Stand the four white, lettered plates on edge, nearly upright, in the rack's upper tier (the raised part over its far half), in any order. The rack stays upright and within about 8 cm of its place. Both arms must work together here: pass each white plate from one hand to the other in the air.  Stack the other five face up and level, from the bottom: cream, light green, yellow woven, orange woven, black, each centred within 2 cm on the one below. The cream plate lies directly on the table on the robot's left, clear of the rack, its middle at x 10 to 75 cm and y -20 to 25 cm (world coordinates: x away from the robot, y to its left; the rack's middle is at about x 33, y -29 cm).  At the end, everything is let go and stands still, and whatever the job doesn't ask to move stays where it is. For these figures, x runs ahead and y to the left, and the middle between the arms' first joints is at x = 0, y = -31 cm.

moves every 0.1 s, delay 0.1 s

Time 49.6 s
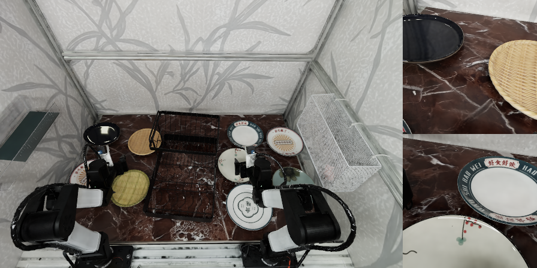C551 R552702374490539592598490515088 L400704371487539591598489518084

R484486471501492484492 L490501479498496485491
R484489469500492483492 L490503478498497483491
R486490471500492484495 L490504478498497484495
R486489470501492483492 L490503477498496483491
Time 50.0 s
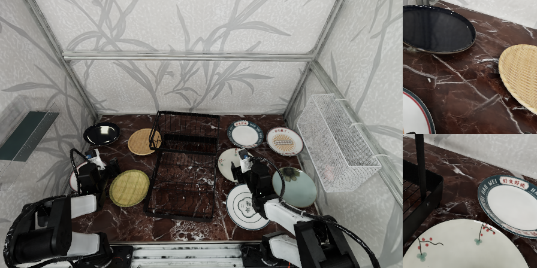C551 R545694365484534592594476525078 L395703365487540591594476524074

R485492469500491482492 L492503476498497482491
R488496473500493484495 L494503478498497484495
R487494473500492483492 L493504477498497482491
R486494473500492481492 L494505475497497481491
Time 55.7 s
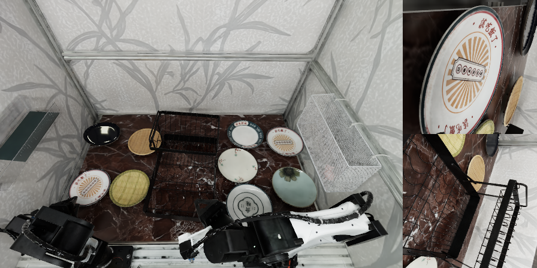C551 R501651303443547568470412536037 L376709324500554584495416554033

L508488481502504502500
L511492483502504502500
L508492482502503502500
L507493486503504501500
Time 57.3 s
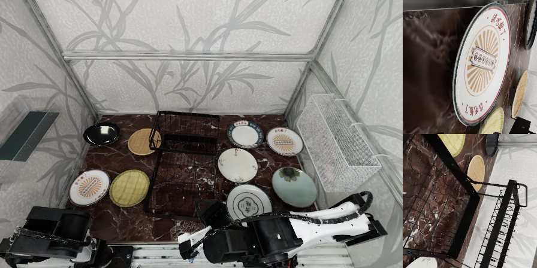C551 R501651303443547568470412536037 L377709315499553585500415553033

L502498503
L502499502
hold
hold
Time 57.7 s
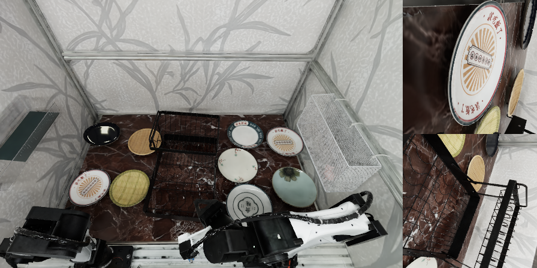C551 R501651303443547568470412536037 L378709315500552586498414552033

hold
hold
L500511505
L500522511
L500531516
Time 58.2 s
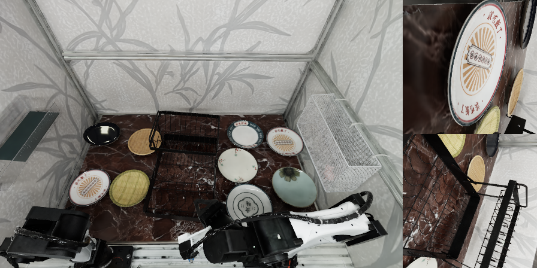C551 R501651303443547567470412536037 L379710316501551586498414551033

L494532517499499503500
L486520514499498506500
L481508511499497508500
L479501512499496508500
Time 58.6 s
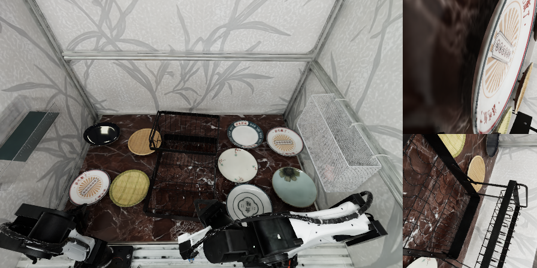C551 R501651303443547567470412536037 L383719322507550586495414550033

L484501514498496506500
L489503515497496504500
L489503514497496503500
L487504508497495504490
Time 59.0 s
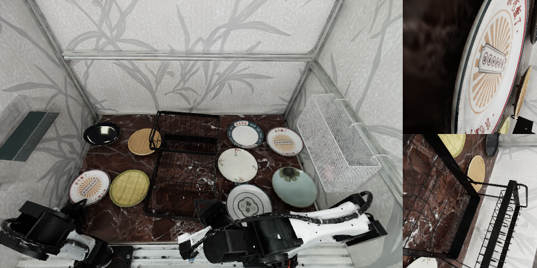C551 R501651303443547567470412536037 L382719327506550587498413550033

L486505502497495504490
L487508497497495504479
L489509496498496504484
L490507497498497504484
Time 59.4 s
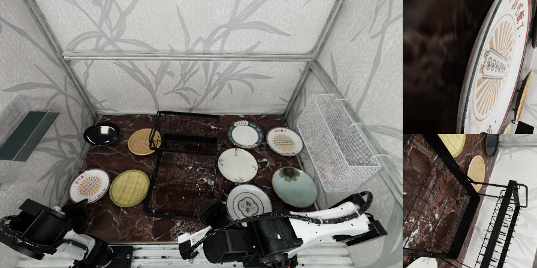C551 R501651303443547567470412536037 L381720328505550586497414551011

L490504497498498504493
L489502498498498505500
L489502498498498505500
L489502498498498505500
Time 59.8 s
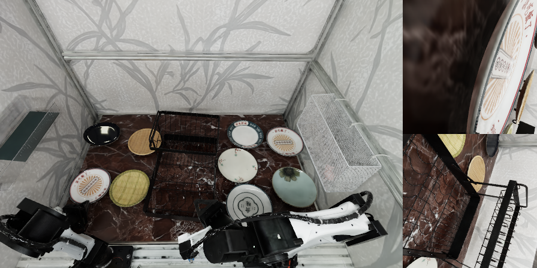C551 R501651303443547567470412536037 L381721328505550586496414551004

L486499498498497505496
L484496498498498505496
L484486497500498505496
L487476496501498505496
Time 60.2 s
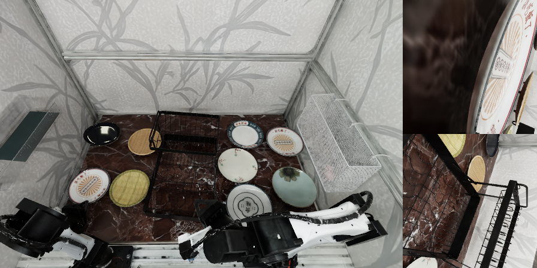C551 R501651303443547567470412536037 L380721328504551586496414551004

L494459496504501504496
L501447498506504502496
L515443500507510499496
L531443502508515495496
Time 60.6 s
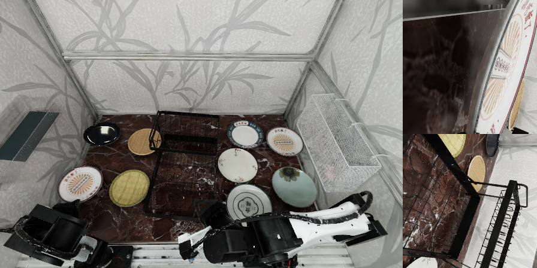C551 R501651303443547567470412536037 L375711326499550587501413550004

L547455501506518492496
L555464499505518492496
L556470499504518493496
L557472499504519494496
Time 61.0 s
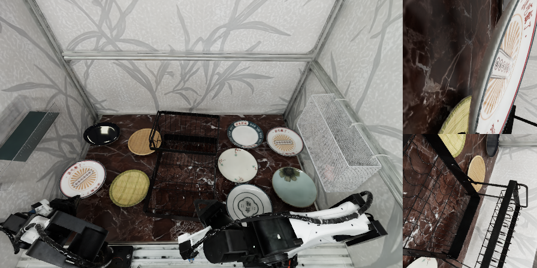C551 R501651303443547567470412536037 L384699325511549587505413548004

L555472499504519495496
L554472498504518496496
L554471497504518496496
L553470497503519497496
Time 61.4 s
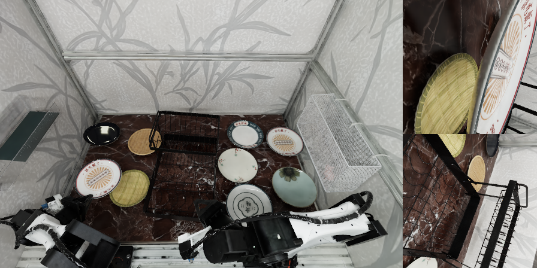C551 R501651303443547567470412536037 L399695323527550582512413548004

L549471497503518496496
L548470496502518496496
L548470494500517496496
L544471494500516497496
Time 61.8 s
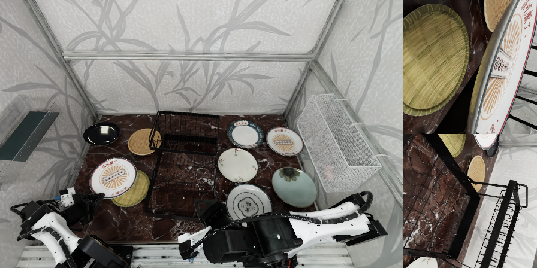C551 R501651303443547567470412536037 L412689322543550575522414545004

L543472492498515497496
L542474490496514497496
L538477491495513497496
L537477490495512498496
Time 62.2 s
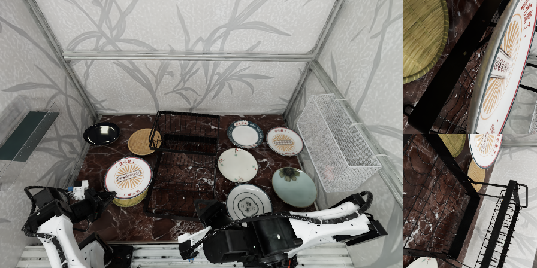C551 R501651303443547567470412536037 L425682319557551565532414540004

L537478490495511498496
L532480491497509499496
L531477493499508499496
L530474495500507499496
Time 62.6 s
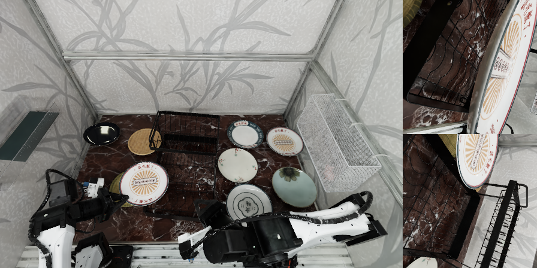C551 R501651303443547567470412536037 L438678314568555549539416539004

L525475498502505500496
L528468501505503498496
L530464503507501498496
L538456505511501496496
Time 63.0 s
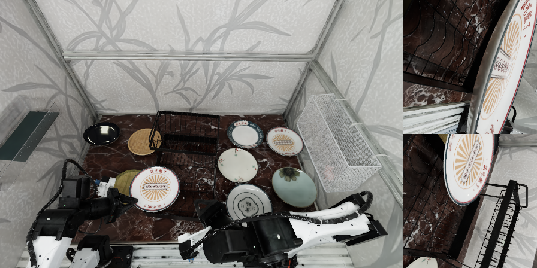C551 R501651303443547567470412536037 L447674309573557537545418537004

L540449511513498493496
L533450519514492492496
L528452525513489491496
L516460525511488491496
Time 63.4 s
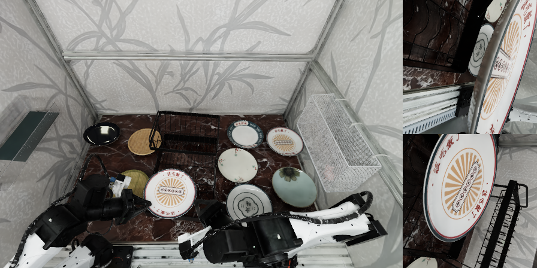C551 R501651303443547567470412536037 L460668305577556531549417528004

L508466522510489492496
L502469517510491492496
L502470513510494492496
L503471510509497492496
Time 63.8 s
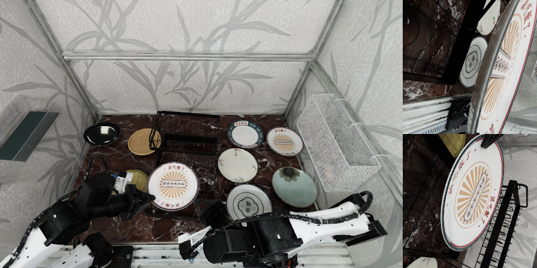C551 R501651303443547567470412536037 L462666309574555538546417530004

L504471508509498492496
L504474506509499493496
L503481504507499495496
L501490503504499497496
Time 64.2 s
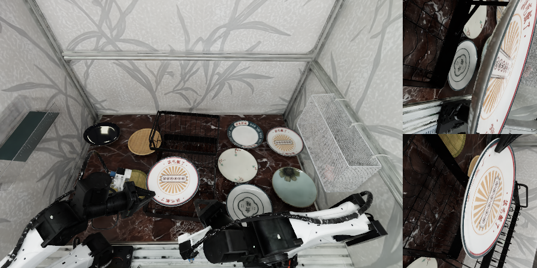C551 R501651303443547567470412536037 L463661310577549542541413526004

L501497501
hold
hold
hold
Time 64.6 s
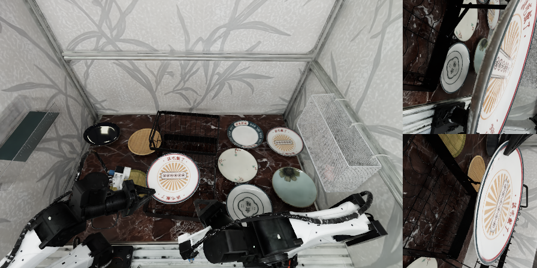C551 R501651303443547567470412536037 L463659311577546544539411524004

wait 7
R497504506501500500500
R493507511503501500500
R487511518505500500500
R484509520505499501500
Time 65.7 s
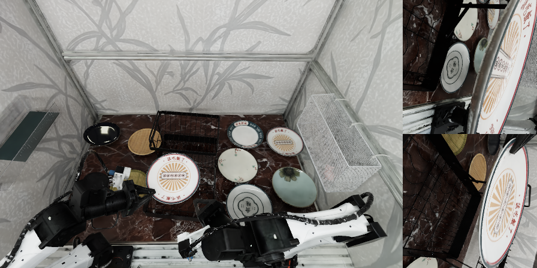C551 R500654305444547569469412535037 L463659311577546544539411524004

R483505516505498502500
R482501512504497503500
R482499509503496503500
R484500510502497502500
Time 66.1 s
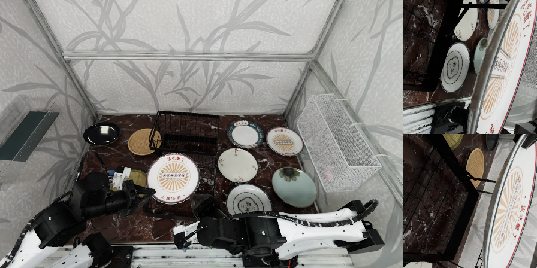C551 R497658311445544571469410532037 L463659311577546544539411524004

R487500508502497502500
R490499505501497502500
R491499504501498502500
R491499505
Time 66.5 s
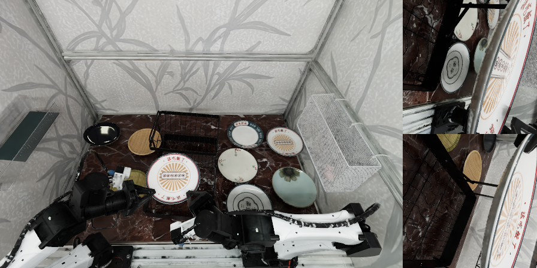C551 R494659314444543571470410531037 L463659311577546544539411524004

R491501506
R491502507
R492501505
R494499503501498501463
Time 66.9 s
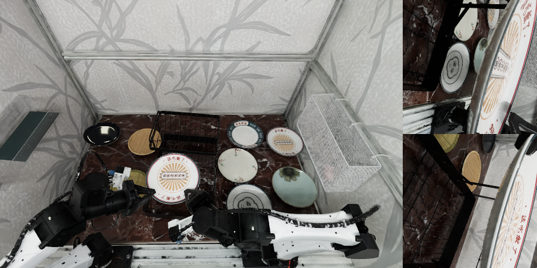C551 R492660316444543571470410531037 L463659311577546544539411524004

R496498501501498501463
R497498501501498501485
R498498501
R498498501
